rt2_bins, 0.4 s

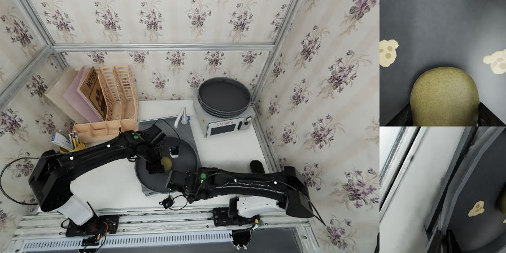R 106 -84 111, 35 21 -91, 77 49 41, 5. L 218 20 108, 8 -31 -95, -99 -16 -3, 68. Camera -151 -71 844, 62 -6 -78, -7 -100 2

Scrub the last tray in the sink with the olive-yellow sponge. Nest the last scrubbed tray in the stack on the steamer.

0 128 128 128 128 128 128 255 106 152 129 129 130 128 175
